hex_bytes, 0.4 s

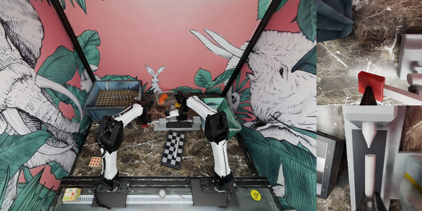R 152 796 521, -12 99 -1, -3 1 100, 11. L -98 794 492, -3 99 16, 100 3 2, 0. Camera 879, 0 77 64, 100 0 0

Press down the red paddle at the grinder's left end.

7FE7F68108008037F7FFF7FC8077EE8018007FCFFF
